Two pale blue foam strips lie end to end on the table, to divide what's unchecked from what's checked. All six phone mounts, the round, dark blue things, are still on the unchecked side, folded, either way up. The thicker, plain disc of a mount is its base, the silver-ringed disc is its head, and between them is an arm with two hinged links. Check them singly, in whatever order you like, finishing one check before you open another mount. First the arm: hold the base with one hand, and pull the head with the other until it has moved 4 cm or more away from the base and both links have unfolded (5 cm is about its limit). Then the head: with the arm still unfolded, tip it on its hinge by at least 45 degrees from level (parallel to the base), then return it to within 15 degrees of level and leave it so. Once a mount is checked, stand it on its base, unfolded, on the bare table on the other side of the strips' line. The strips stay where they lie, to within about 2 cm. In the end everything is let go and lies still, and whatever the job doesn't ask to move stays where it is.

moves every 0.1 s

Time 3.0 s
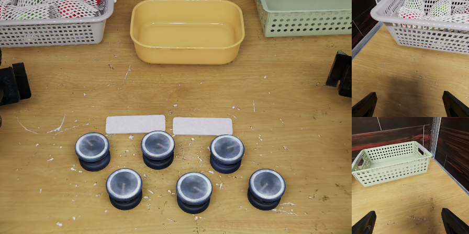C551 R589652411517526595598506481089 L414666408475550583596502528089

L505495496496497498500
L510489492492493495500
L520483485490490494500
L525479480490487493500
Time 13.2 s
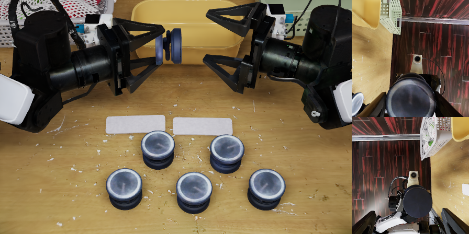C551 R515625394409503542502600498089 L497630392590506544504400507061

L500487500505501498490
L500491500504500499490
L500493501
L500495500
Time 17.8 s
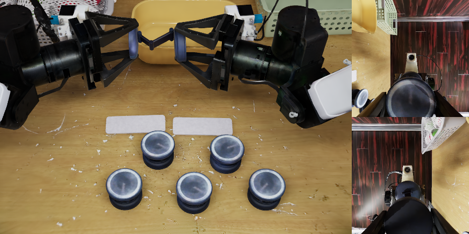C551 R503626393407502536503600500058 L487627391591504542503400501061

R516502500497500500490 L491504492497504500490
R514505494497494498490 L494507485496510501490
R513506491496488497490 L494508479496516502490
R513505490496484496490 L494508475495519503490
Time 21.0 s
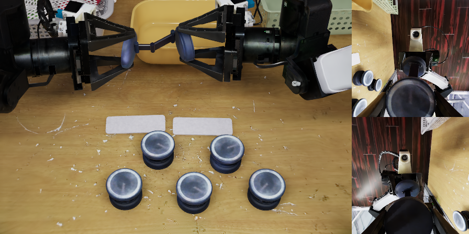C551 R504625391401506514507600501058 L486626385597508522508400500061

R512496523500531507490 L498496525499476492490
R511498519499529506490 L499497523498478493490
R510500515499526505490 L499499521498479493490
R507503508498518503490 L500502515497485495490
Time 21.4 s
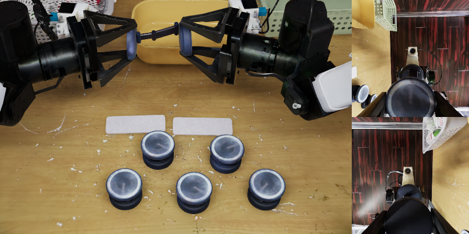C551 R505624395406502535502600501058 L486626390592504539504400501061

R505506502497511502490 L501505509497490496490
R504506500498507501490 L501505506497494497490
R505506499498505500490 L500505503497496498490
R504505499498503500532 L499504503498497498490
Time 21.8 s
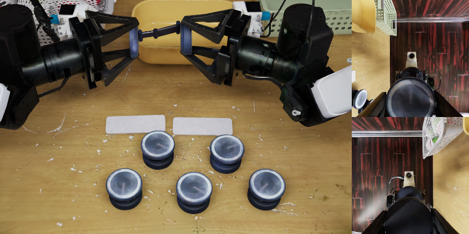C551 R505625395409501540501600500059 L487626391590503543503400501061

R504505499498503500532 L499504502498497498490
R504504498498503500528 L499504502498498498490
R503505496 L499504502498498498490
R502502496 L499505501498498499490
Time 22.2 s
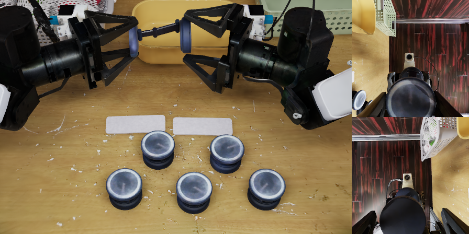C551 R507627396410502544502600498088 L487626392590502544502400502061

R500499496 L500504501
R499497497
R505499497 L493501502
R510500498 L484502503
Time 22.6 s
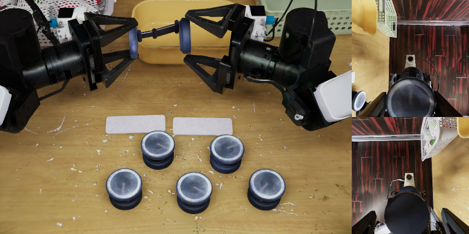C551 R507626395410502544501600498088 L486627392589502545501400503061

R514502498503499495500 L478504504500501506490
R516502498507499490500 L474505505499501512490
R516505495510498483500 L476506503500503518490
R515511494512498478500 L478502502501505521490
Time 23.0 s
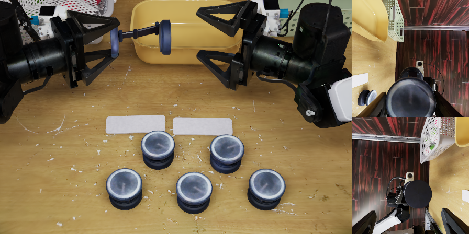C551 R512624395411505546509599506088 L478629395587512548511401505061

R514517493512497475500 L478504502501505523490
R513521494512496473500 L477511500499505524490
R512521494512494473500 L477516498497505524490
R512518493513493473500 L476516496497506524490
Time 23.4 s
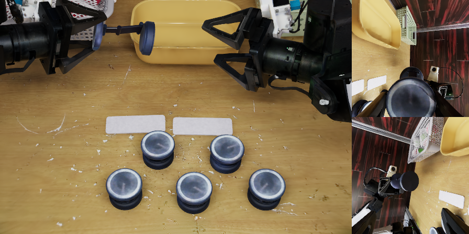C551 R516627393413519546531593520088 L471630399583530548532405503061

R511518491513491473500 L476513495497506524490
R510518489513490473500 L475513496497506524490
R510519489513489473500 L474515497497505525490
R510519488512488473500 L474519497496504525490
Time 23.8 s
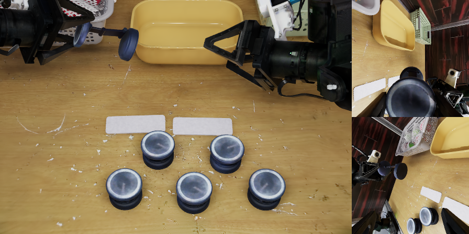C551 R519630389416534543550579535088 L464631401575547546552415502061

R510519489512488474500 L473520496495504525490
R510518489512487474500 L473518496496504524490
R509518488512486475500 L472515497496503524490
R508518488511485475500 L472514497496503524490
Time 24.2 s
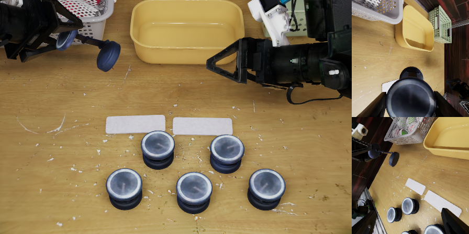C551 R521635386422548539562560550088 L456636403563564545571429502061

R507517487511483476500 L472513497496503524490
R507516487511482477500 L471514498496503524490
R505517485510480477500 L470515498496503524490
R504519484508480478500 L470514498496503524490
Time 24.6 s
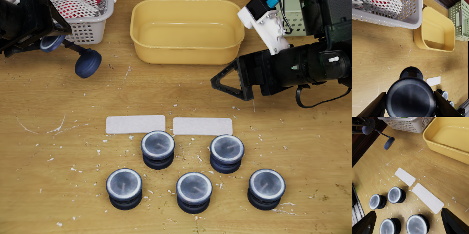C551 R522639383428560535564539566088 L449640405547577544585447502061

R503520484507479478500 L470514498497503524490
R503521484506478479500 L471513498497502524490
R503520485506477479500 L471513499497502524490
R503519484505476480500 L472513500496502524490
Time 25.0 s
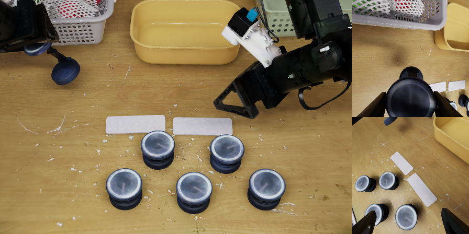C551 R523644379435571527555520581088 L441645407528586543595468502061

R502518484504475481500 L474514500496503524490
R502518484504474482500 L475515499496503524490
R502519483503474483500 L477516499496503524490
R503519483502473484500 L477516499497503523490
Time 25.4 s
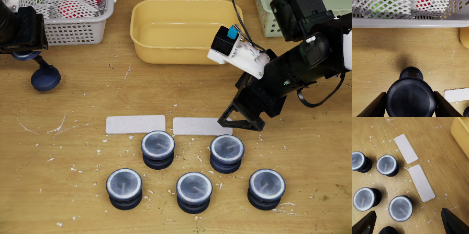C551 R523650376443580518537506593088 L434650409509590542599489502061

R502518483501473485500 L478518500497503517490
R502517483500473486500 L480519500498502511490
R502512485499479489500 L486517497497502506490
R502511486498481491500 L489517495496502503490
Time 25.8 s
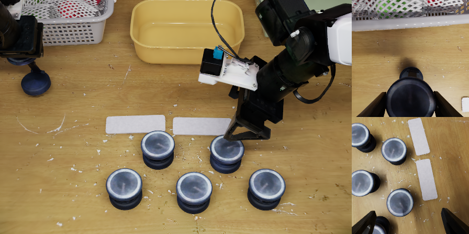C551 R523654373450586509516499599088 L431655411501591542600499500061

R502510487498483492500 L490515495497502502490
R501510488497484493500 L491515495497501502490
R501509488496486494500 L493516494496502501490
R501506489496490495500 L494512494496502501490
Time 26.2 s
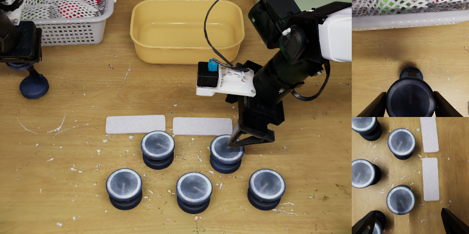C551 R523657371454589505503496600088 L429658411500590543600500500061

R500507489495490496500 L495510493496501501490
R500508489495489496500 L496508492496501501490
R500510489495488495500 L496509492496501501490
R500510489495489495500 L496509492495501501490
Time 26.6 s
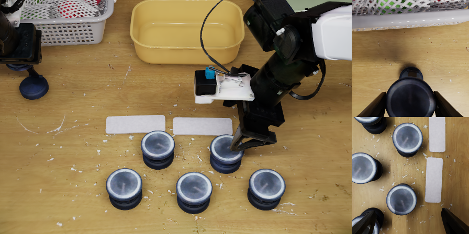C551 R523659370457590502494495600088 L429659412500590543600500500061

R500506490495492496500 L496509491495501501490
R501503491495495498500 L496508491495501501490
R501502492494497498500 L496506491495501501490
R500502491494498499500 L496506491495501501490
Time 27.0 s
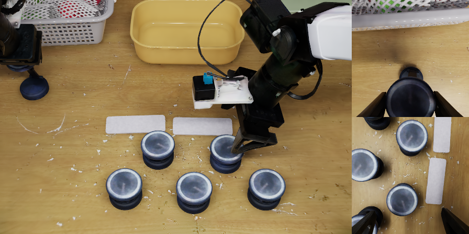C551 R523660370458591500490495599088 L429660412500590543600500500061

R501501491494498499500 L496506491495501501490
R500501492494498499500 L496506491495501501490
R500501493495499499500 L497506491495501500490
R499500495497499500500 L499505492496501500490
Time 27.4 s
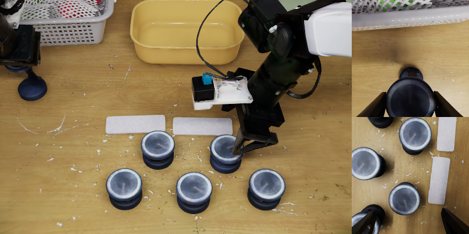C551 R524660369460592497488498599088 L428660411500590543600501499061

R499500495 L499505492496500500490
R498499497 L499505492496500500490
L500505493496500500490
L500504493497500500490
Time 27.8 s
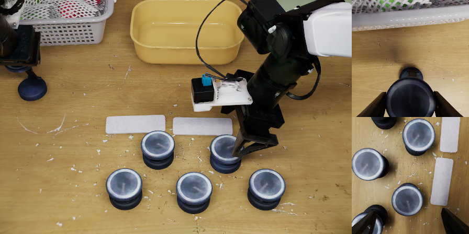C551 R524660368460591495488500599088 L428660411500590543600501498061

L500504494
L500503495
L500503495
L500503496
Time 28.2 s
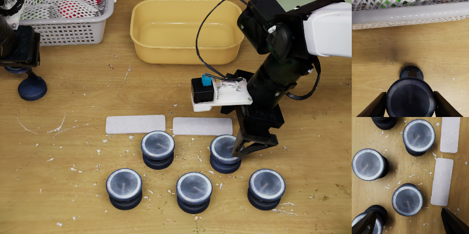C551 R523660368460591495488500599088 L428660411500591542600501498061

L500503497
L500502497
L500502498
R499508499 L500502498499500500528
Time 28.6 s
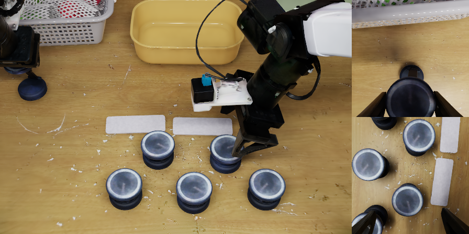C551 R523660368459591495488500599088 L428660410500591541600501498062

R497516498 L501502498499500500528
R496524498 L501502499499500500525
R496527499 L502497506503500500500
R497530502 L502494510505500500500
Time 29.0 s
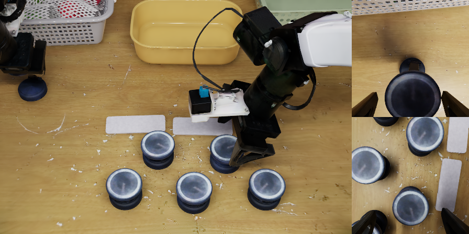C551 R523666366460591494486500599088 L428662407500593536600501498086

R498530503 L502494510505500500500
R498524504 L502494509505500500500
R498517504 L501495507504500500500
R499511504 L501496505
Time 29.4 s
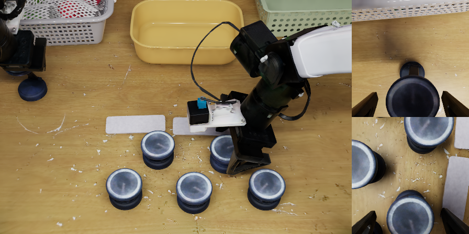C551 R522671367459591495487500599088 L428662409500592538600501498086

R500509502 L501497503
R501509500 L500498501
R501508499
R502508499498501499460
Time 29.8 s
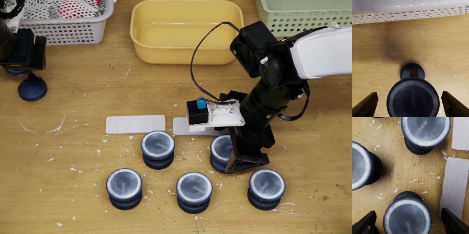C551 R522672367459591496487498599079 L428661409500592539600501499086

R502507499498501499460
R502507498498501499460
R502507499498501499460
R502507499498501499460
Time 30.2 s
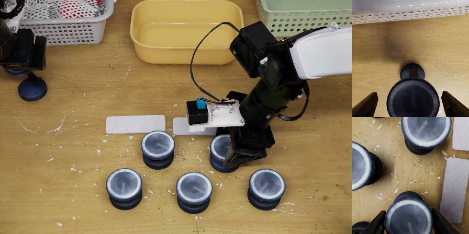C551 R522672367458591496487498599061 L428661409500592539600501499086

R502507499498501499460
R502500499495505502490 L501491499
R501492500491508505490 L502483499
R499485500487512509490 L505474498
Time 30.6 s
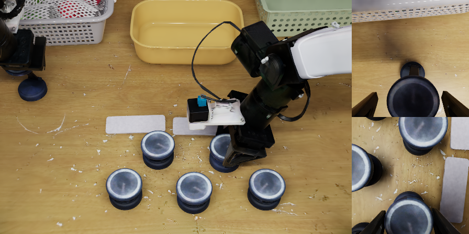C551 R522672368456590495491501600061 L428661409500592538600501499086

R497479501484514512490 L507466499
R494473503483516514490 L512464498501500494500
R490469506483516517490 L514468494500499488500
R488467507483516518490 L518473491498499482500
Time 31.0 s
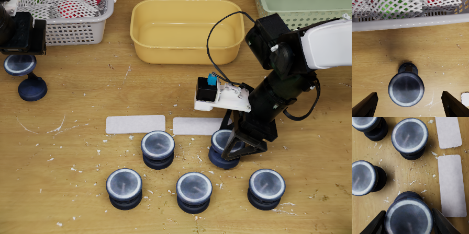C551 R521667369446583489505517598061 L431651409504591541600497498086

R488467507483516518490 L523475489498499478500
R488466508483516518490 L524474490498499476500
R487466509483517518490 L526473490499499475500
R487466511483517518490 L528473491500499474500
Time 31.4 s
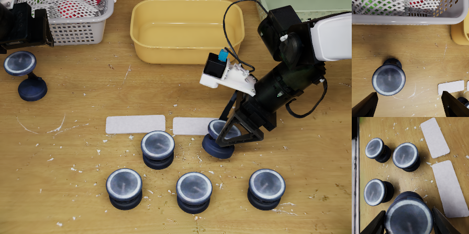C551 R519660371433573486519535592061 L437646406521589540597477499086

R487465512483517519490 L529474490500499474500
R486464514484517519490 L530476490500500473500
R486463516485517520490 L531479489499500473500
R486463516485517520490 L531483488498500473500
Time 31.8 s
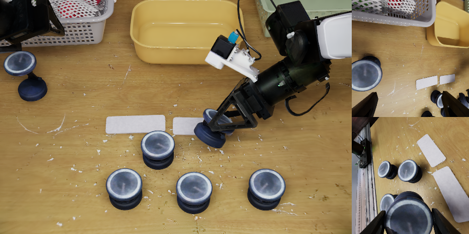C551 R516654374421560487528554580061 L444639404540582541590456500086

R487463515485517520490 L532483489498500473500
R488463514486517520490 L532482490499500473500
R487461515487516520490 L533481491500500473500
R487459518488517520490 L534481491501500473500
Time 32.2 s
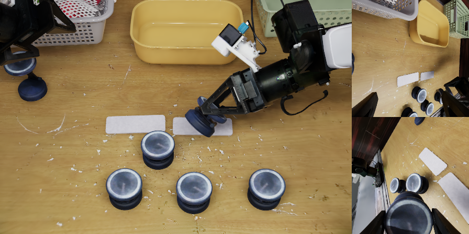C551 R514649377412547493533571562061 L452637400556572540578437504086

R487458520489517520490 L535480492502501473500
R488458520489517520490 L536479493502501473500
R488456521490516521490 L535478494502501473500
R487454522491516521490 L535477494502501473500
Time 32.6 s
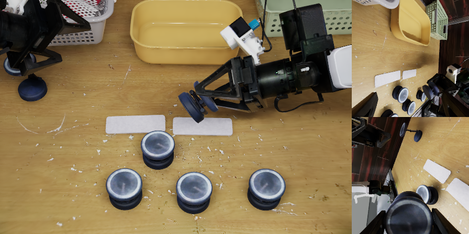C551 R512645382406534504533586540061 L461635397570558541561421506086

R486453521492516520490 L534477494503501473500
R485452520493516520490 L534476495503502473500
R486452522494518519490 L533475495504501473500
R488452524494520519490 L533475496504501473500
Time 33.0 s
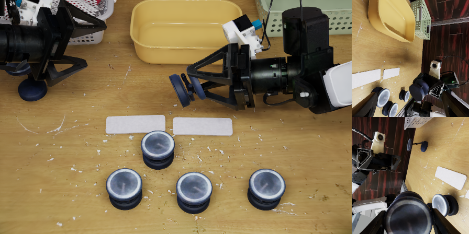C551 R508639385403522513525595520061 L470634394581541542542410508086

R489454524495520518490 L532474495505501474500
R493460521499516515490 L523473499506501480500
R494464520499515514490 L520473500506501482500
R495467519500515513490 L517476500506501483500
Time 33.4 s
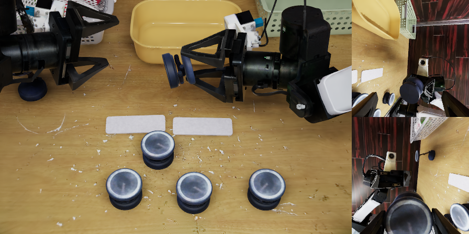C551 R505634389404514524516598507061 L477630393587525544524403507086

R494471517499514512490 L518483497504502484500
R496473515501513510490 L515489498503501487500
R497473515502512509490 L512489500503500489500
R497474514503511509490 L510489501503500489500
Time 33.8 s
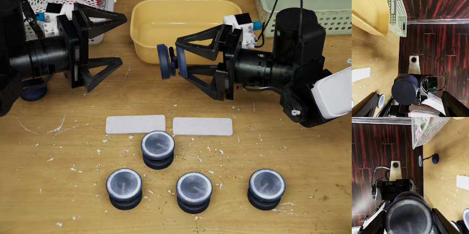C551 R503632391406511531511599497061 L482628392589514543513401506086

R496474513504510509490 L510490501503500489500
R495473513504510509490 L510493501502500490500
R496474513504510508490 L509493500503500491500
R498473512506508507490 L506492500503500493500
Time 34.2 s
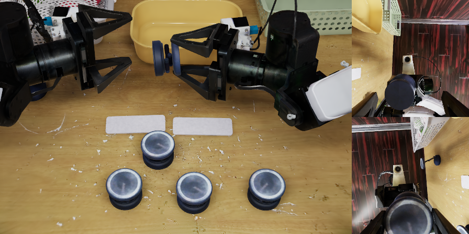C551 R501632391407511535508599491061 L484627392590507543505400506086

R501473512508507507490 L503493500503500495500
R502473511509506506490 L502494501503500497500
R501473510510505506490 L502497500
R501474509510504505490 L502500500
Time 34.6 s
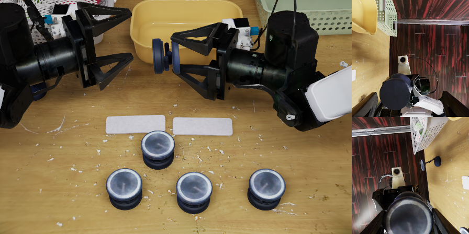C551 R501632392408510538507599490061 L485625392590503544502400504086

R501474508511504505490
R500475507510503505490
R500478506509502504490
R500483504507501503490
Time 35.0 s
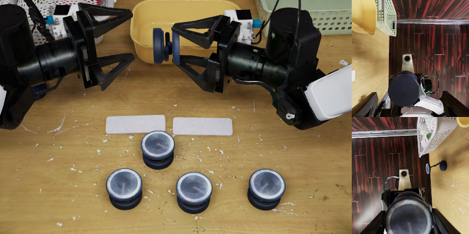C551 R502627394409504541503600496061 L485626392590502543501400503086

R500489501504501502490
R500496500
hold
hold
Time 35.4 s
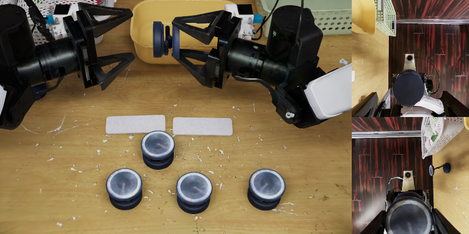C551 R502625395409502542502600498061 L485626392590502543501400503086

hold
hold
hold
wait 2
L506501500
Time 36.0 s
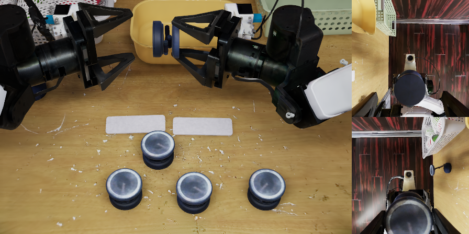C551 R502625394409502541501600499061 L485626392590502543501400503086

L513501501
L519500501
L520497504
L519492506
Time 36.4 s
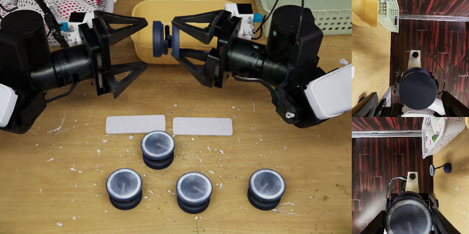C551 R502625394409502541501600499061 L491629390591505541503400506086

L519489509503497500500
L514489509503497500500
L510490509502497500500
L505493508502497500500
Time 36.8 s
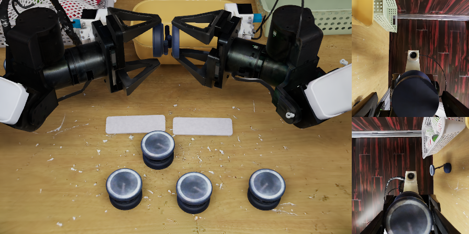C551 R502625394409502541501600499061 L496627390591504542502400505086

L503495507
L502495506
L502494506
L501493506502499500460
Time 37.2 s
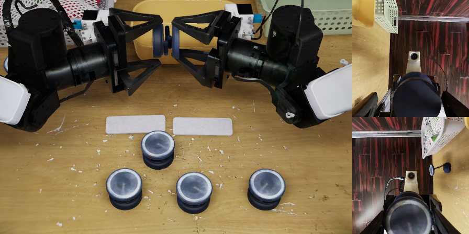C551 R502625394409502541502600498061 L496628391590505543503400505079

L501492505502500500460
L501493504502500500460
L500498502501500500460
L500498502501500500460
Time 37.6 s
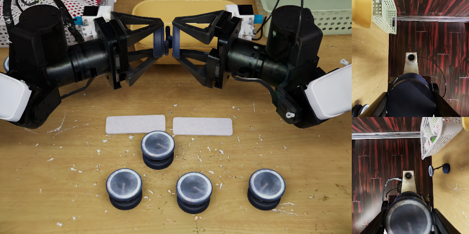C551 R502625395410503543502600498061 L497626392590504543502400504058

L500498501501500500460
R503499496501497500490 L499498500
R506500494501495500490 L497499498500502500490
R514500493501495500490 L493499498
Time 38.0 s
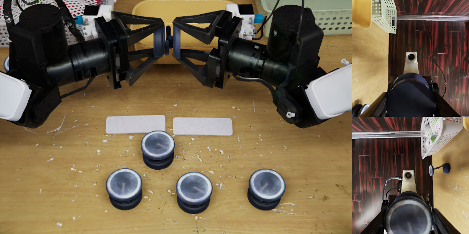C551 R502625394409503541502600498061 L497626391591504542503400504058

R520500492500495500490 L489499498
R526499496 L484499501
R530499500501500500490 L479498504500497499490
R528499503 L479498504500496499490
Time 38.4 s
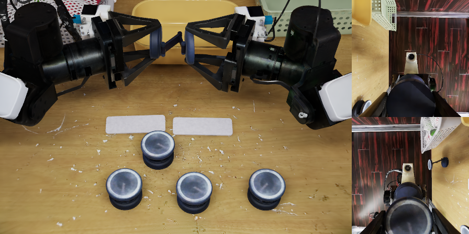C551 R508625391406503535502600498061 L495626391592504539503400503058

R527498507500505500490 L481499502500496499490
R523498510500507500490 L483499501500496499490
R520499511500507501490 L484500501499495499490
R519500517499513501490 L481500507499488499490
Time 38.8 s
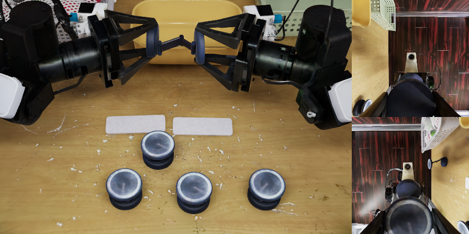C551 R511625391406502534502600499061 L494626391592504539503400502058

R521499523499520502490 L479500512499482498490
R523499526499528502490 L477500513499474498490
R524499528499533503490 L476501512499469497490
R525500527499536503490 L475502508499465497490
